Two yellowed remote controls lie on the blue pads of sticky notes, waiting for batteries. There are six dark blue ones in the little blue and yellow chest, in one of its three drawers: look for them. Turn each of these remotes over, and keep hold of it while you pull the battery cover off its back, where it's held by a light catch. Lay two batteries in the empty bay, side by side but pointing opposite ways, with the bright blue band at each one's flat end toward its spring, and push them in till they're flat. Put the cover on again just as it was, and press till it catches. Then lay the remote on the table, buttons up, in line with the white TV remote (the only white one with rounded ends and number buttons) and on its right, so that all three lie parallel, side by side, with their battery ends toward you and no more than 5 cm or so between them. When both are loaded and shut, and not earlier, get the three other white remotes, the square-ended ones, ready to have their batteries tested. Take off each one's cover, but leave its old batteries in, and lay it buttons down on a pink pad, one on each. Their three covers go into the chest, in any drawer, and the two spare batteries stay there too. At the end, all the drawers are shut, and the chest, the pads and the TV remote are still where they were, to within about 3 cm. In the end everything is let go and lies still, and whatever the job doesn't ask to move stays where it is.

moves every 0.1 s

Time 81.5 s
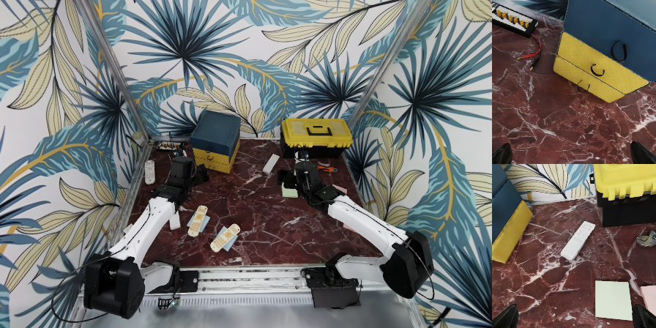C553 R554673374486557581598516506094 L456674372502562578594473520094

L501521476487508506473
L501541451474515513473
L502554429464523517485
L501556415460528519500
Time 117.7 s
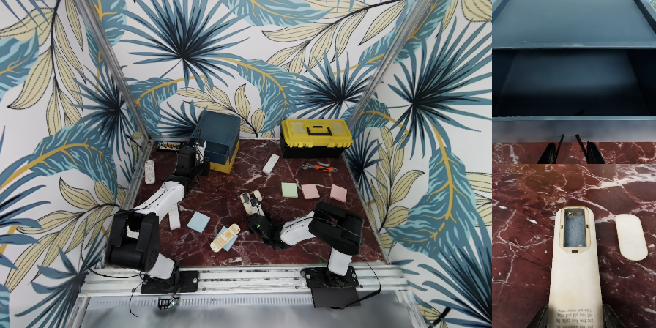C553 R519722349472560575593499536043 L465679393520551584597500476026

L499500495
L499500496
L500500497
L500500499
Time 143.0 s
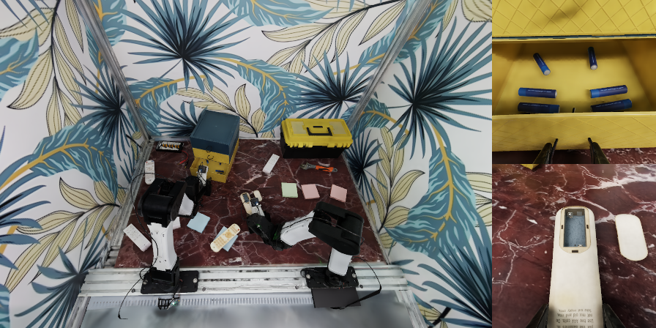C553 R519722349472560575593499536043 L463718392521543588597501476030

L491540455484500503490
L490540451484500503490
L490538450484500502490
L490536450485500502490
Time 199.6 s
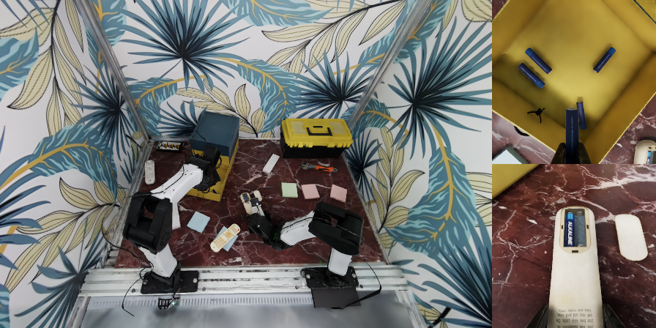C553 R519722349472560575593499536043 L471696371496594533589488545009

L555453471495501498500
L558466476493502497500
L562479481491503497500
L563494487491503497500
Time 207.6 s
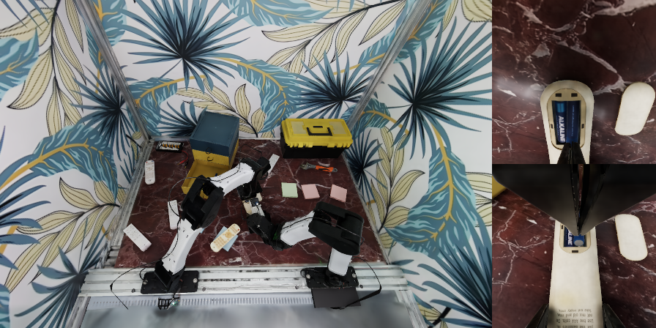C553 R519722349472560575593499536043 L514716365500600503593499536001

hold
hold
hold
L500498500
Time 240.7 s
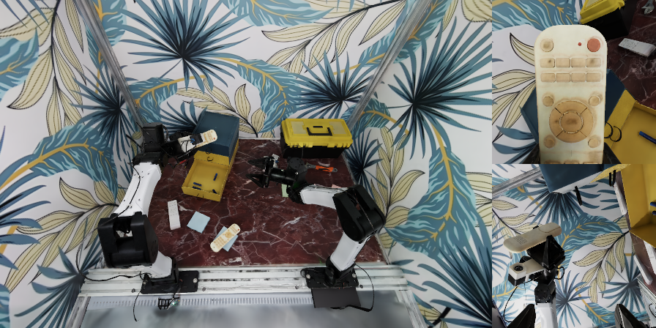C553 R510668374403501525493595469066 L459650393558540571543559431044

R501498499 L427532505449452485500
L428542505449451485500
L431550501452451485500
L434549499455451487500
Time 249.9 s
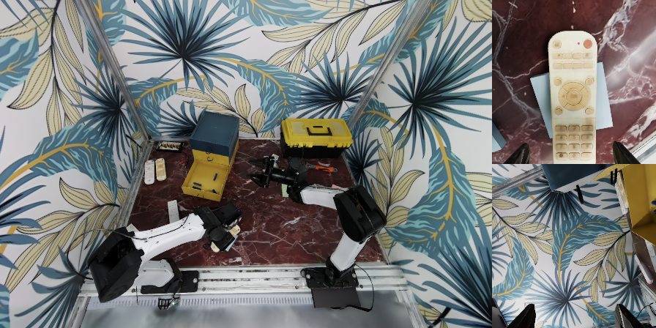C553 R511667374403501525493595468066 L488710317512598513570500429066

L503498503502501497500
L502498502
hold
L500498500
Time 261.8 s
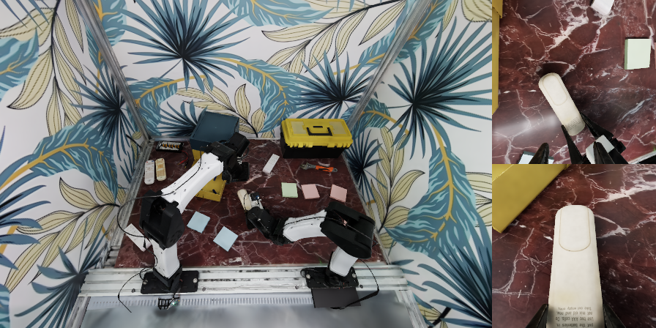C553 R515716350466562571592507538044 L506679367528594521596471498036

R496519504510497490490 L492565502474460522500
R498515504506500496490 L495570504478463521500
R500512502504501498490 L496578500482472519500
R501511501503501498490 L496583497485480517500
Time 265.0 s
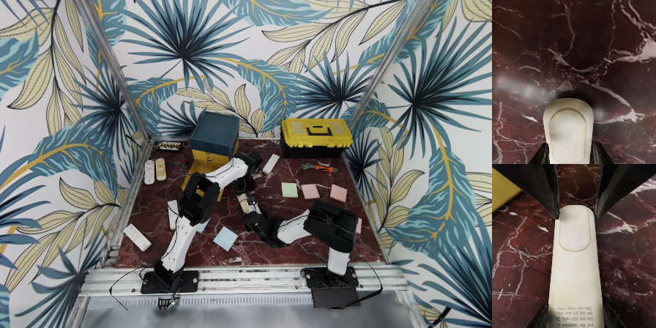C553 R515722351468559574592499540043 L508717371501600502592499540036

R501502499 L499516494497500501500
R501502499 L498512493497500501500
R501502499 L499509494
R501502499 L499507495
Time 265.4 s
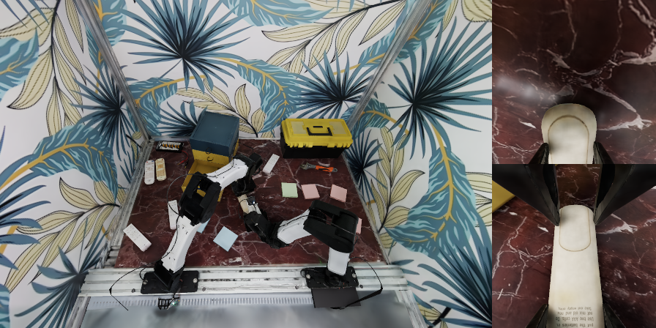C553 R515722351468559574592499540043 L508719370500600501592500540036

R501502499 L499507494
L500506495
L499507494
L500506495
L500504496
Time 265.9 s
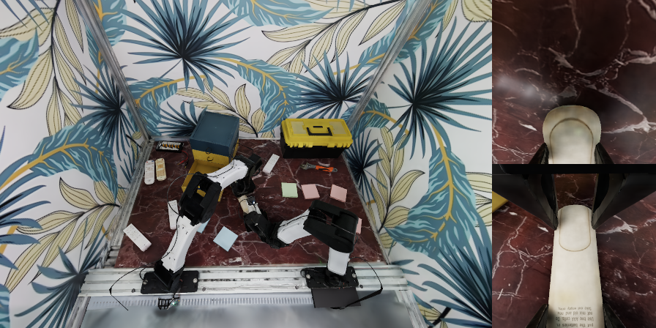C553 R515722351468559574592499540043 L507720370500600500592500540036

L501502497
L501502497
L500502497
L500502497
L500502497
L500502497
L500501498
L500501498
L500501498
L500501498
L500501498
L500501498
L500501498
L499501498499500501494
L499501498499500501494
L499501498499500501494
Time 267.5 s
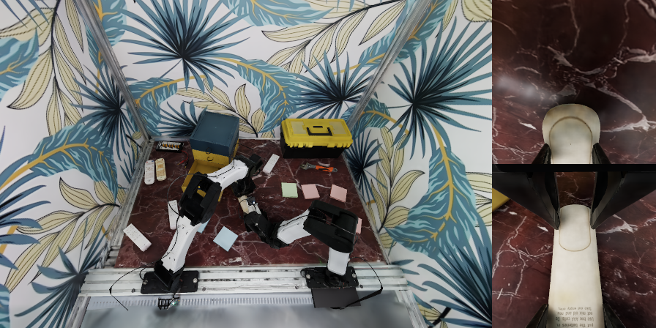C553 R515722351468559574592499540043 L507720369500600500592500540032

L499502499499500500489
L499502499499500500494
L499503499499500500489
L499503499499499500494
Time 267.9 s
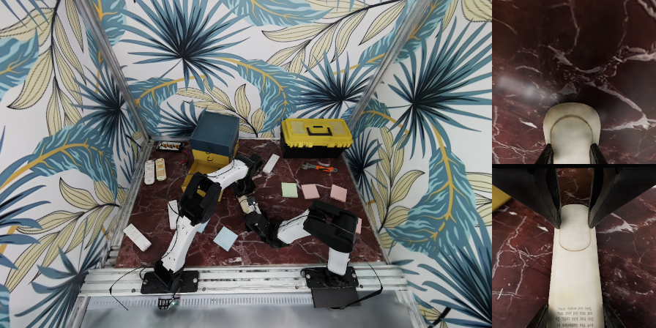C553 R515722351468559574592500540043 L507719369499600500592501540028

L499503499500499500489
L500504499500499500494
L500504499500499500494
L508498507505500489494
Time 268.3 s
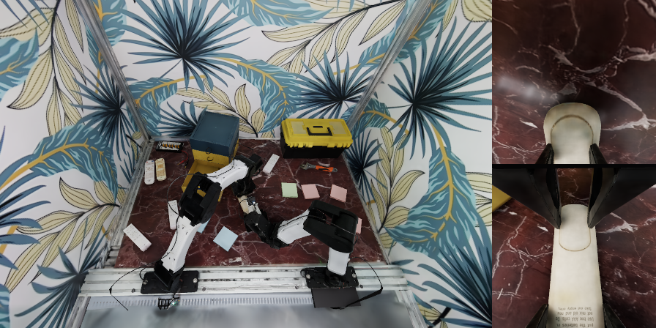C553 R515722351468559574592500540043 L507719369500600501592500540028

L516492515511500477504
L512490512512500473500
L508487508510500473500
L500487501504500484500
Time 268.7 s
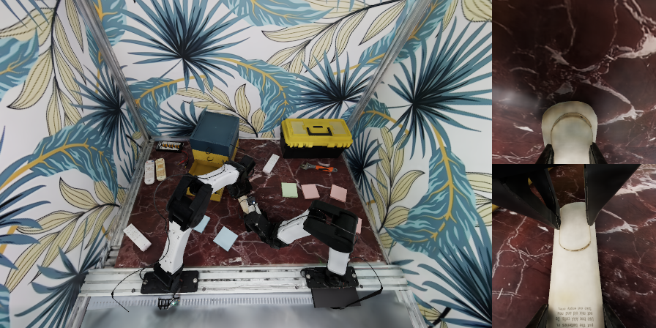C553 R515722351468559574592499540043 L507719369517598510590480540028

L492487494499500494500
L488483490494500507500
L483479486490499517500
L486477489489500521500
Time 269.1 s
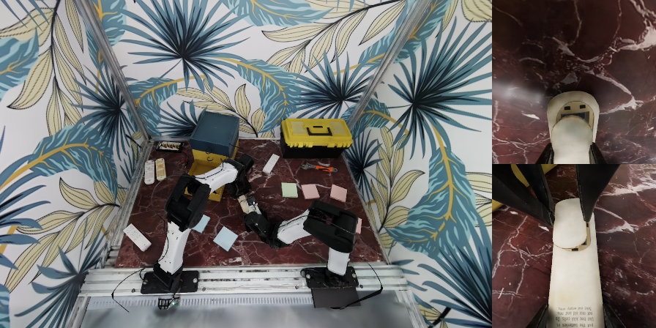C553 R515722351468559574592499540043 L506716367514599504590486540028

L492480496491500522500
R500499501 L498486505497500515500
R500497502501501501490 L500488513502499508500
R500497502 L497488512504499504500
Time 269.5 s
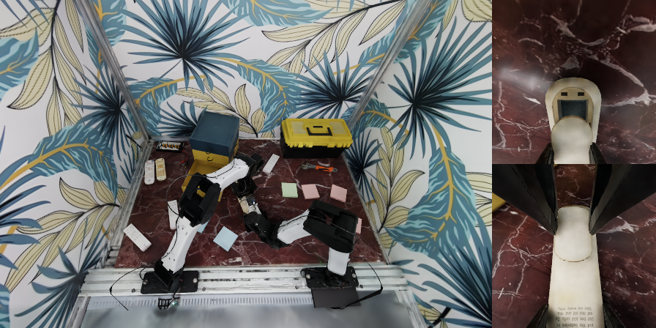C553 R515722351468559574592499540043 L508716365500600494592502539028

R500498502 L497487514506499501500
R500498501 L497485514506499500500
R500497501 L498485515507499500500
R500497502 L498485515507499500500
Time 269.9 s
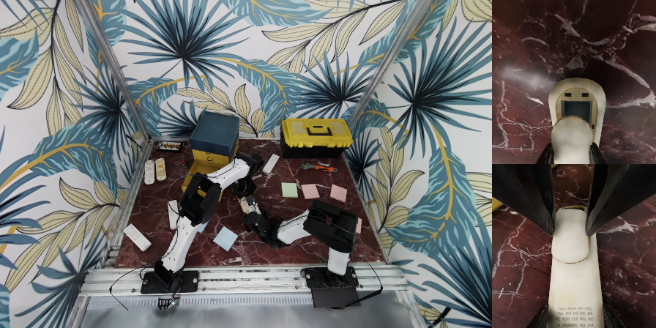C553 R515722351468559574592499540043 L508716365499600493592503539028

R500498501 L499485515507499500500
R500498501 L499486514506499499500
R500498501 L499489510505499499500
R500498501 L499492505503499499500
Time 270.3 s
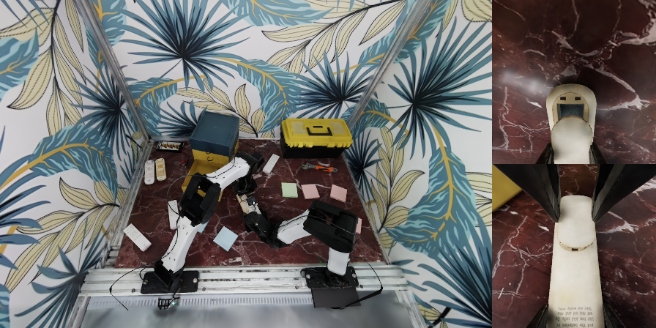C553 R515722351468559574592499540043 L508715368498600497592502539028

R500498501 L499493504
R500498501 L500493503
R500498501 L501494503
L501494502
L501494502
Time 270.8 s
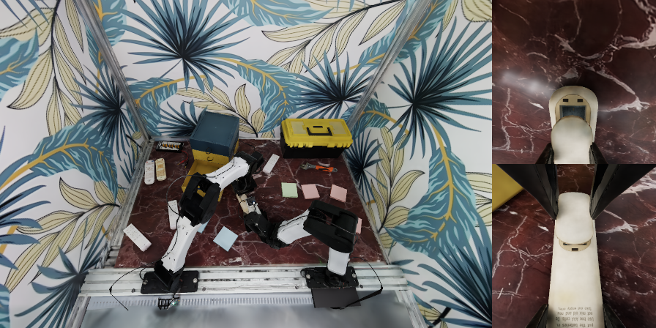C553 R515722351468559574592499540043 L508714368499600498592502540028

L501495502
L501498501
hold
L501502500
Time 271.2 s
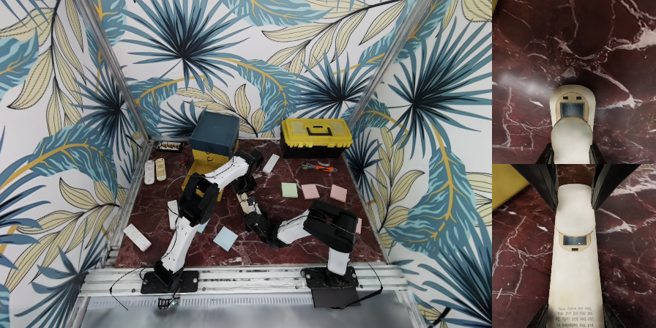C553 R515722351469559574592499540043 L508713369500600500592501540028

L501502499
L501502499
L500502499
L500502499
L500502499
L500502499
L500502499
L509503501498500501500
L519504503497499502500
L530508508497499502500
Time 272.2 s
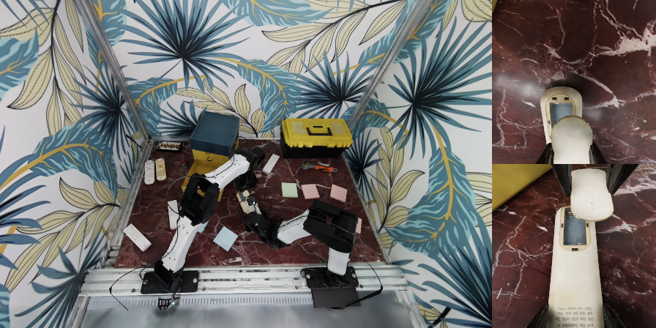C553 R515722351469559574592499540043 L511710373502600503591497541028

L535519507496500503500
L530533502495501503500
L523540501496501503500
L509538496495500504500
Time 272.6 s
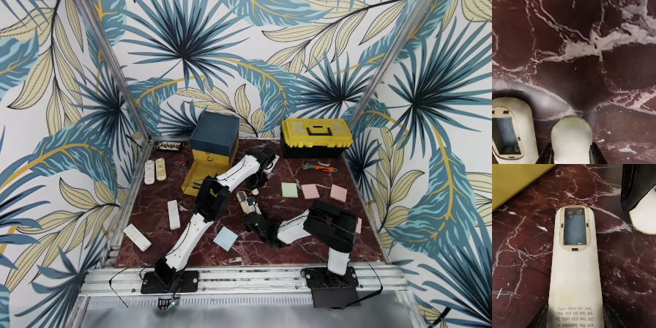C553 R515722351469559574592499540043 L521716377502600503591497540028

L502534494495500503500
L501524494496501503500
L501519495497501502500
L501516495497501502500
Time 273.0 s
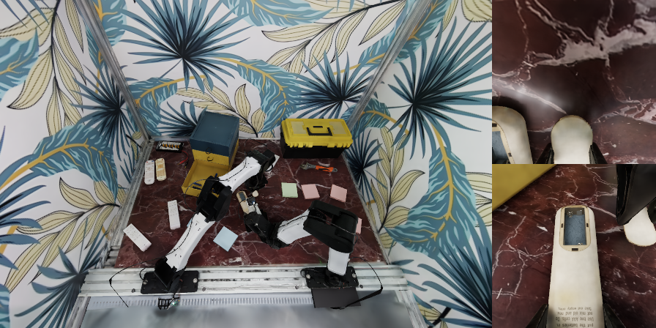C553 R515722351469559574592499540043 L521719376501600502591498541028

L501516495497501502500
L501516495497501502500
L501516495497501502500
L501515495497501502500
L501511496
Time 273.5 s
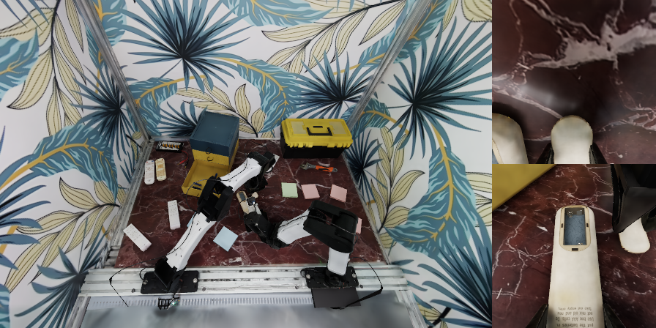C553 R515722351469559574592499540043 L521722376499600500591501540028

L501505497
hold
hold
hold
L501500499500500499515
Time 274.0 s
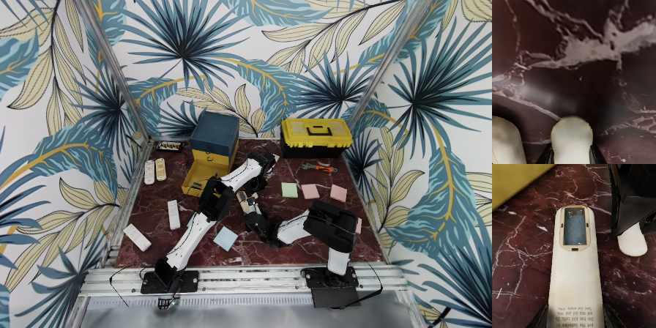C553 R515722351469559574592499540043 L521723375499600499592501540030

L501500499500500500515
L501500499500500500510
hold
L498499501
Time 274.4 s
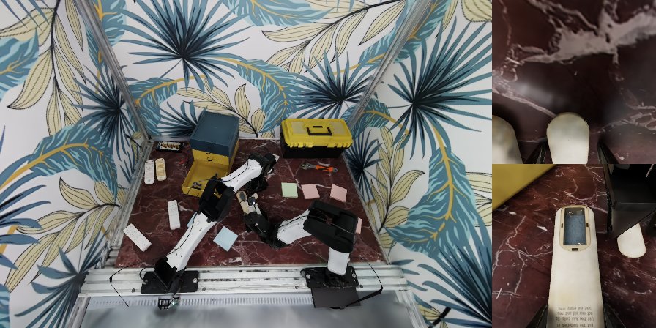C553 R515722351469559574592499540043 L522723375500600499592501540042

L497499501
L494490497498500502500
L491481493496501503500
L489466494496509502500
L488456497496516501500
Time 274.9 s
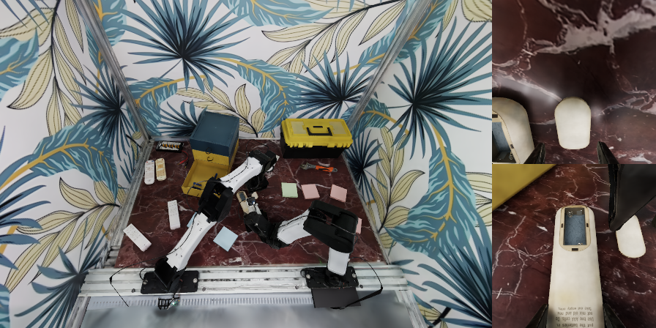C553 R515722351469559574592499540043 L522717374499600498593501536042

L477450500497535498494
L464450503498550497494
L450457503498557498489
L449451508502560495489
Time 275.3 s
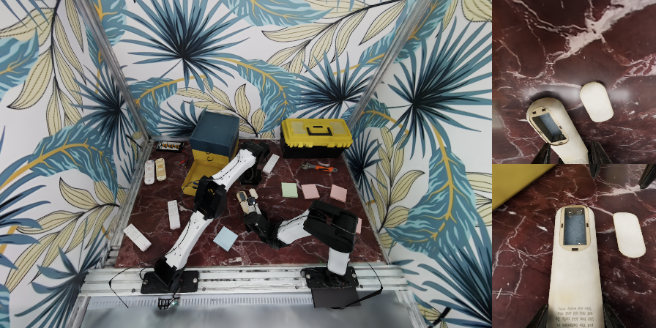C553 R515722351469559574592499540043 L512708376499600494600500496030

L451449509505561492489
L454454509507562491491
L454463508507562492494
L454471509508562492500
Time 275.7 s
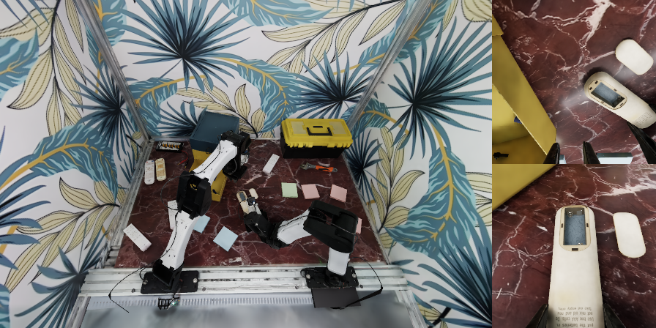C553 R515722351469559574592499540043 L495698377502600494583495444019

L453478508509562493500
L453481508509562493500
L453484508511561493500
L454487509512561493500
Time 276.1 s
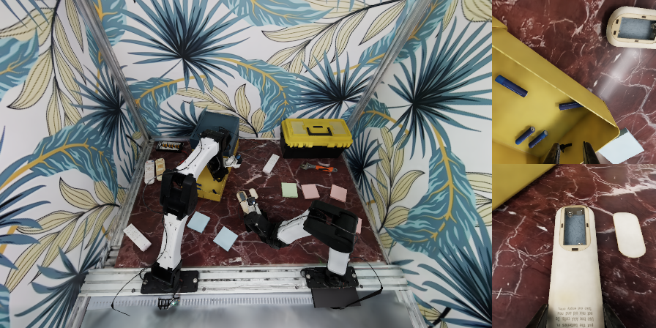C553 R515722351469559574592499540043 L477698378503600494541493409019

L453493507512559493500
L454496509512557494500
L457501508511551494500
L461504508511545495500
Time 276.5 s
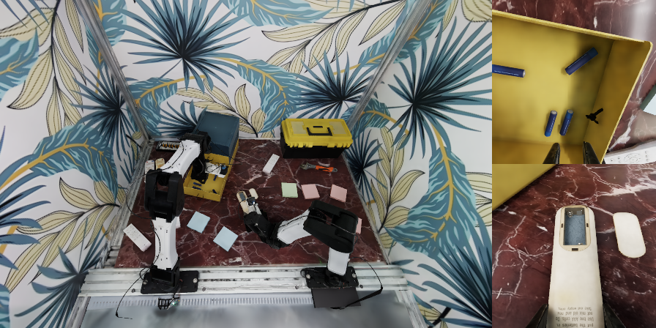C553 R515722351469559574592499540043 L460702377504600495494495400019

L471509506508535495500
L479512506507526495500
L489511508506516496500
L495512508505509496500
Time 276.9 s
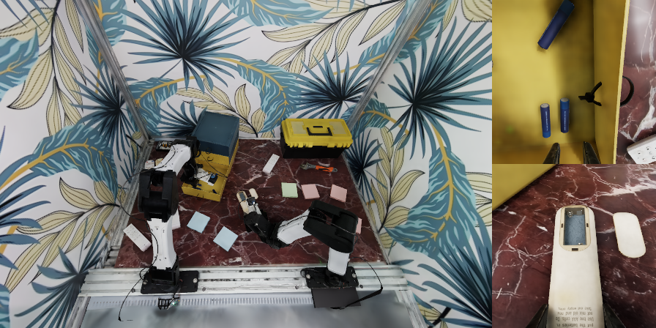C553 R515722351469559574592499540043 L452709377505600495471497404019

L499510509504504496500
L500512507502502497500
L500511503500501497500
L500511499499500497500
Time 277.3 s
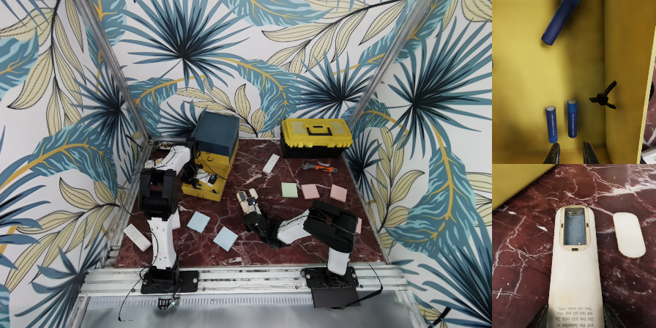C553 R515722351469559574592499540043 L452712379505600497469499405019

L500507498
L500503499
hold
hold
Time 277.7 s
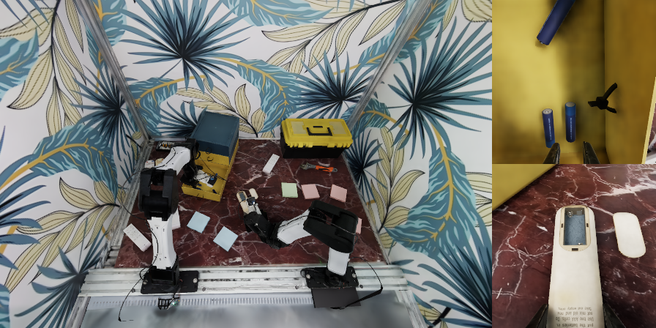C553 R515722351469559574592499540043 L452713379505600497469499405019

hold
hold
hold
hold
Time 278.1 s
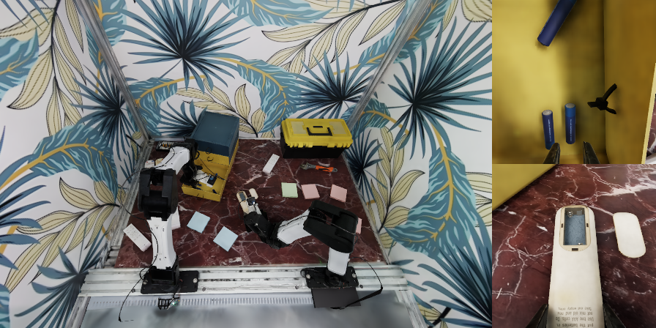C553 R515722351469559574592499540043 L452713378508600497469499405019

hold
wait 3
L499505503
L499510506502500500500
L498514506
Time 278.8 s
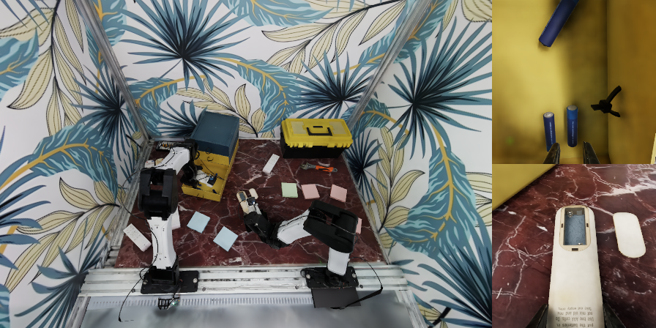C553 R515722351469559574592499540043 L452715379508600497469500405019

L498516506
L498516505
L499516504
L499513501500500501500
